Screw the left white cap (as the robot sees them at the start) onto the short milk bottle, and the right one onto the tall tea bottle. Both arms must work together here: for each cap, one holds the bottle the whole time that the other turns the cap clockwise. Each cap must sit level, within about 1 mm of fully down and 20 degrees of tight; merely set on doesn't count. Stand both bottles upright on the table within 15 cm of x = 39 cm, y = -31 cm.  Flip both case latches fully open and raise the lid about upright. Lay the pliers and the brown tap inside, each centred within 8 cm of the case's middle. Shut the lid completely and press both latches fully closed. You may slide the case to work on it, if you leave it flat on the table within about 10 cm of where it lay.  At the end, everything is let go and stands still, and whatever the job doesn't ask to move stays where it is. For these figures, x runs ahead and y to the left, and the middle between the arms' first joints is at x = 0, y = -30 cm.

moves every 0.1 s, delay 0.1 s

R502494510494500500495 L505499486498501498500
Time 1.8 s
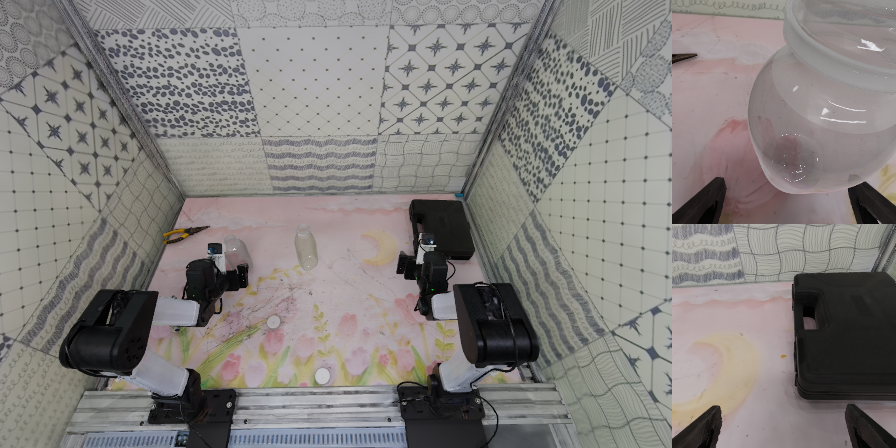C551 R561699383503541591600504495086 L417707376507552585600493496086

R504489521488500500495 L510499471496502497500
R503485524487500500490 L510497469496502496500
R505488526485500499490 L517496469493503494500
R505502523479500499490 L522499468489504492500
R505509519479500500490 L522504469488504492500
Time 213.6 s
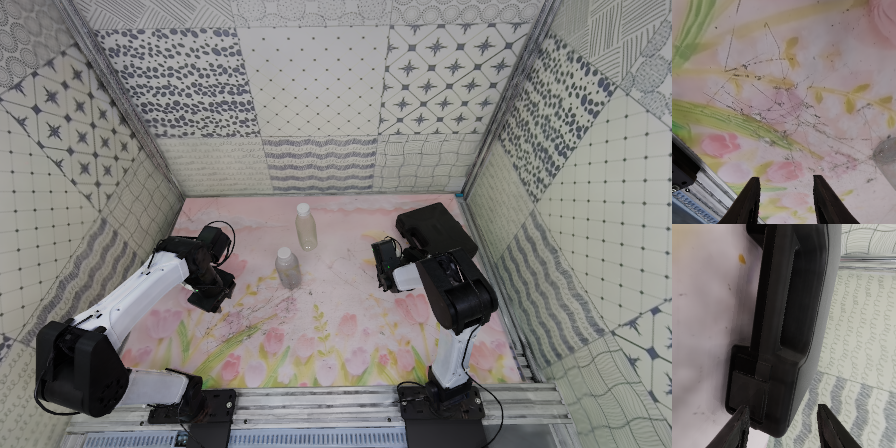C551 R566705381571540559529408527046 L423691337500600502543498590036

R486492500502500503500
R486490500502500503500
R485489501502499503500
R486488501502499503500
R486487501502499502500
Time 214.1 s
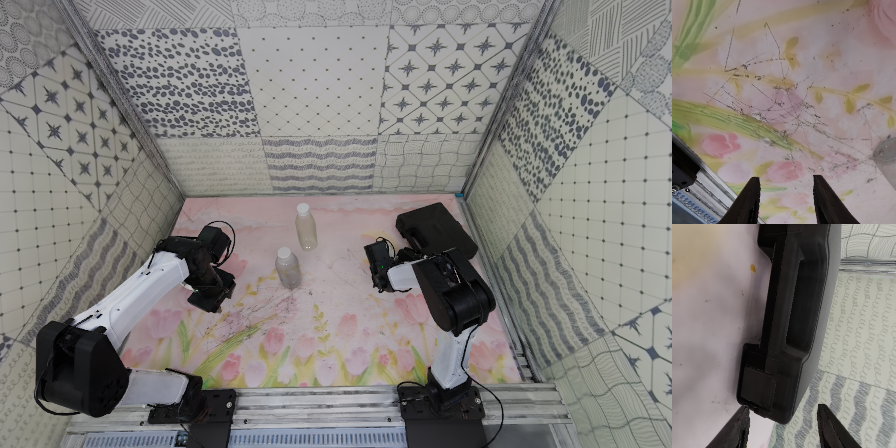C551 R563705380571540558529408528046 L423691337500600502543498590036

R486486501503500503500
R488488502503500503500
R491490502503500503500
R494491502502499502500
R493491503502499502500
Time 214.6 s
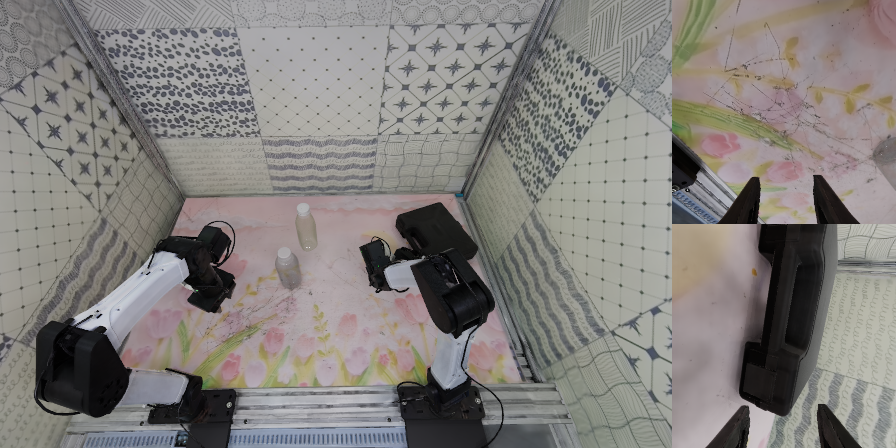C551 R561704380571540558529408528046 L423691337500600502543498590036

R493491503502499503500
R493491503502499503500
R494492504503499503500
R495495503
R497499501
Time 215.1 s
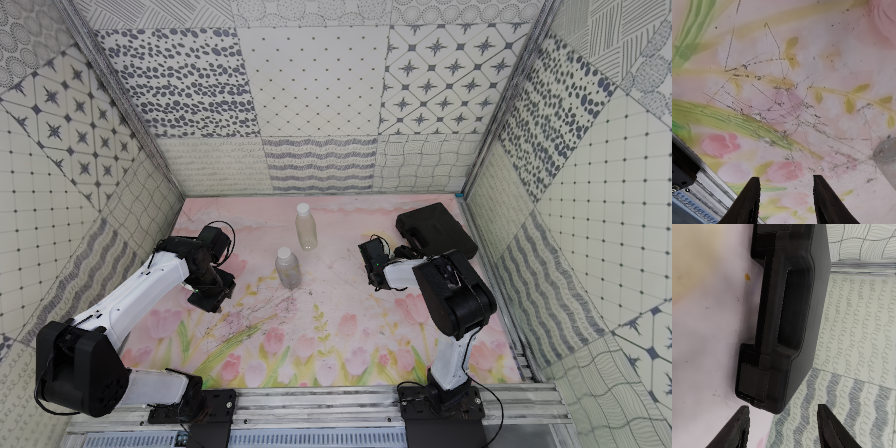C551 R560701380570540559530408526046 L423691337500600502543498590036

R498501501
hold
hold
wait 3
R493496496499497506500
R487491491499494512500
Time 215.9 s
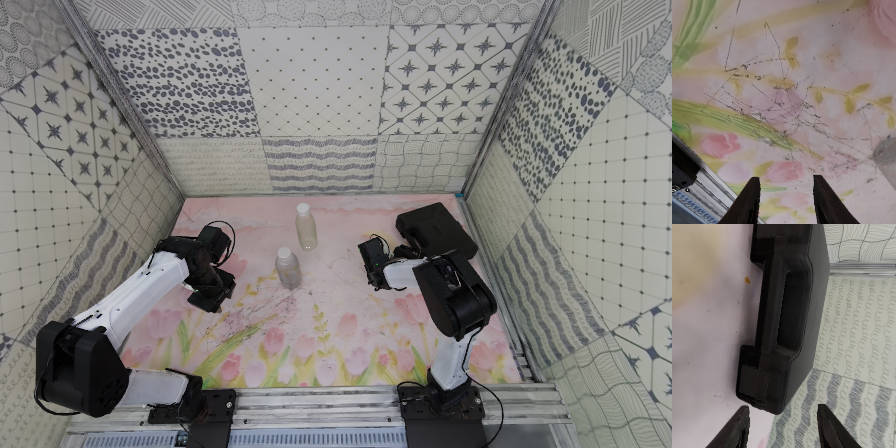C551 R559701380569540560531409526046 L423691337500600502543498590036

R482486487499492517500
R481488484498492519500
R482496480495492518500
R482503478492491518500
R481504477491491518500
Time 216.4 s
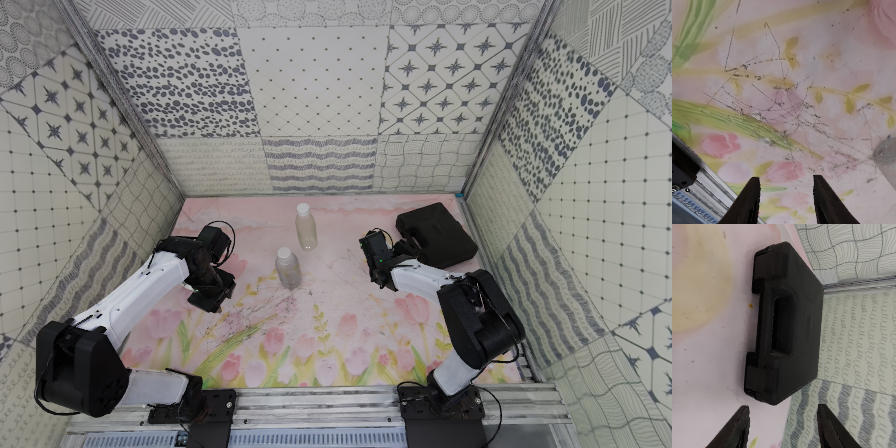C551 R552691378553551567548416526046 L423691337500600502543498590036

R481502477491491519500
R487506481492493513500
R492510487493496507500
R496514492494498502500
R499514494495499500500
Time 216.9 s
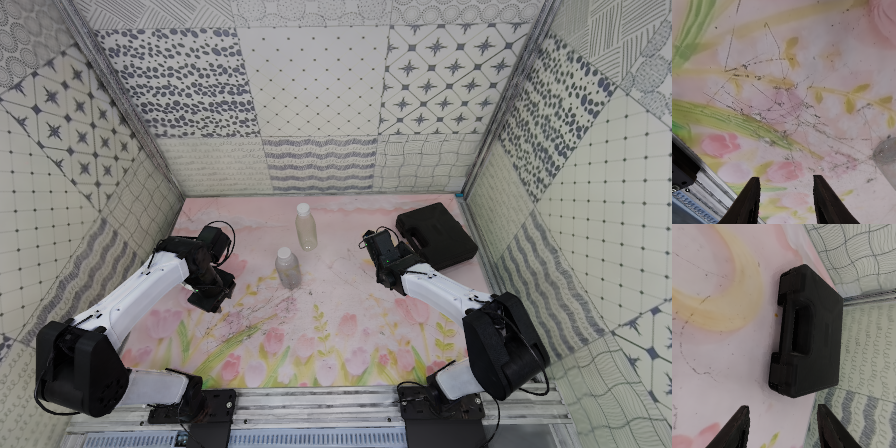C551 R546688373537563569561428533046 L423691337500600502543498590036

R500512495496499500500
R500511496497499499500
R501510496497500499500
R501509497
R501506499
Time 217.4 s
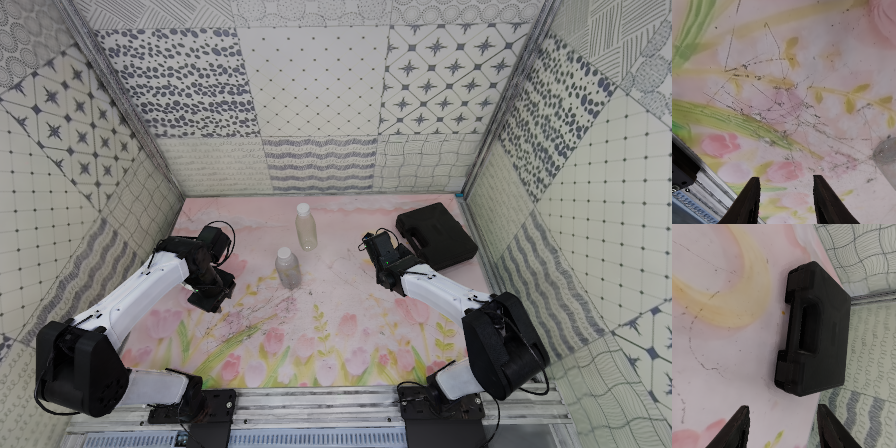C551 R546690372536564567561429535046 L423691337500600502543498590036

R501504499
hold
hold
hold
hold
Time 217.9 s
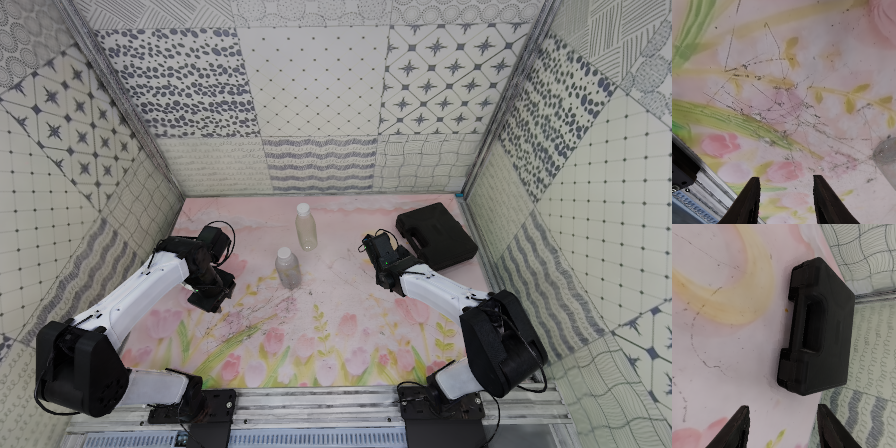C551 R546691371536565567560429536046 L423691337500600502543498590036

hold
hold
hold
hold
hold
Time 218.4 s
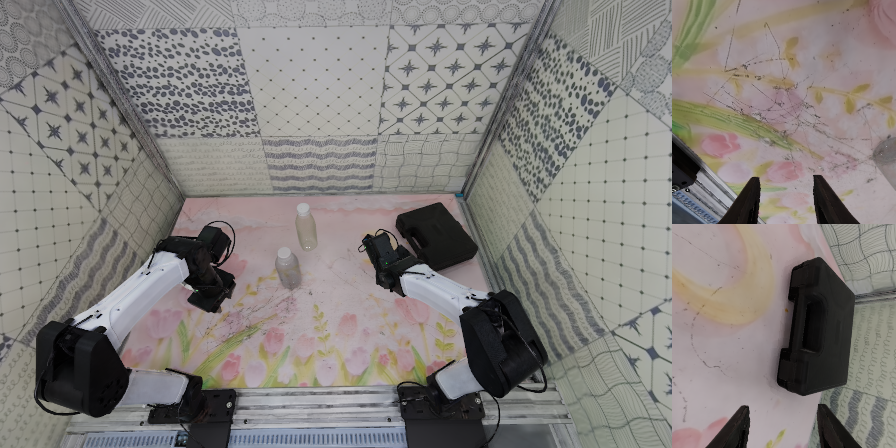C551 R546691371536565567560429536046 L423691337500600502543498590036

hold
hold
hold
hold
hold
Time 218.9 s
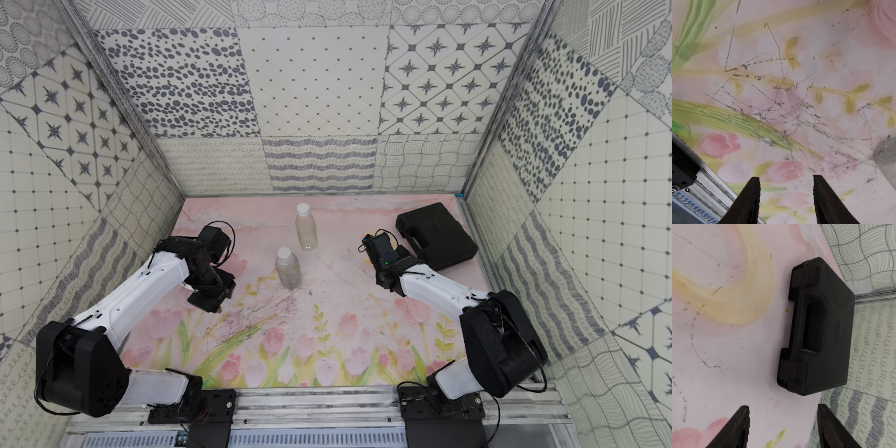C551 R546691371536565566560429536046 L423691337500600502543498590036

done
